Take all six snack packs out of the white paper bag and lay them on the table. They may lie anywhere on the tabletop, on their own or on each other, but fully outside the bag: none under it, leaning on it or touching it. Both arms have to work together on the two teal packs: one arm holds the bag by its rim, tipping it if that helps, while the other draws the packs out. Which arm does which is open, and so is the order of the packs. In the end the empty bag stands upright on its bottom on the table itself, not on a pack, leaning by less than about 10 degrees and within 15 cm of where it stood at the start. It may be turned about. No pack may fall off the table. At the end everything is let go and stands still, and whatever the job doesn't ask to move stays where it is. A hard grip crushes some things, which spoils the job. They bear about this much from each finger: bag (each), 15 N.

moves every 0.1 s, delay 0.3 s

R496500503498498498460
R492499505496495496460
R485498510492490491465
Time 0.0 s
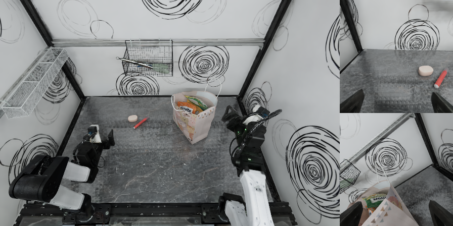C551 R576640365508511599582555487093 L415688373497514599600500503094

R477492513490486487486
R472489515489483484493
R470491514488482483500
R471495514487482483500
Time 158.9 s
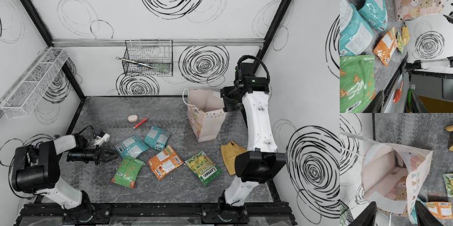C551 R566644380488585551514552416053 L442689337595528510529405491037

R503494493503497501500
R502495494503497501500
R502496494503497501500
R502497493502497500500
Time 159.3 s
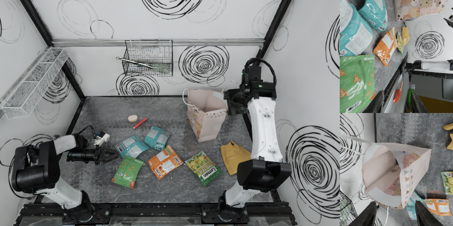C551 R568642376486583554513555418053 L442689337595528510529405491037

R502495493503497500500
R502496496502497500500
R501499498
hold
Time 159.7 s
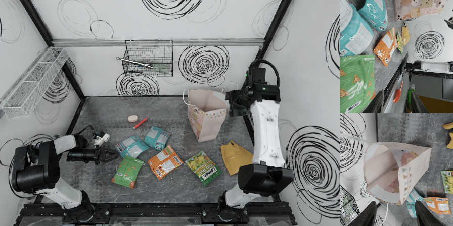C551 R568640374484582556512558419053 L442689337595528510529405491037

hold
hold
R500502501
R500502501
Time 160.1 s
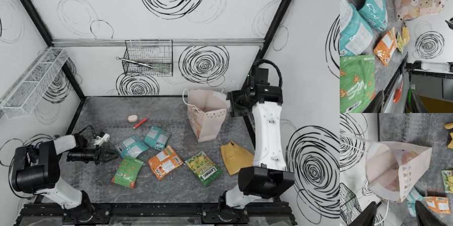C551 R569640373483581557512559420053 L441689337595528510529405490037

R501502501
hold
hold
hold
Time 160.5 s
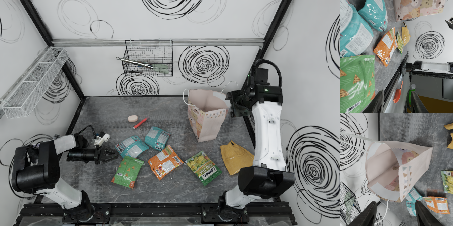C551 R568640373483581557514559420053 L441689337595528510529405490037

hold
hold
hold
hold
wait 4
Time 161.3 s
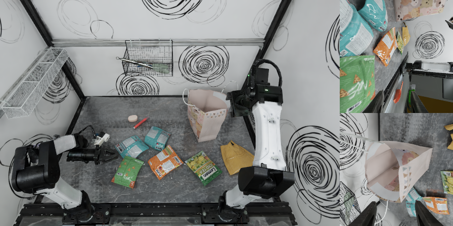C551 R569640373483581556515559420053 L441689337595528510529405490037

hold
hold
hold
hold
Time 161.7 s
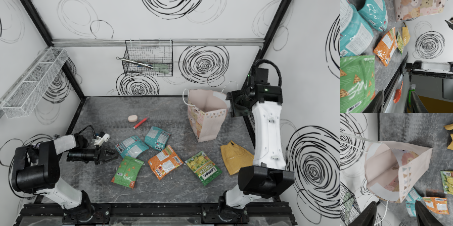C551 R569640373483581556515558420053 L441689337595528510529405490037

hold
hold
hold
hold
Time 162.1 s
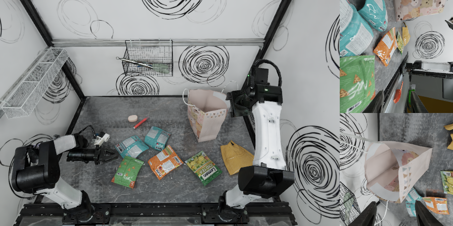C551 R569640373483581556515558420053 L441689337595528510529405490037

done
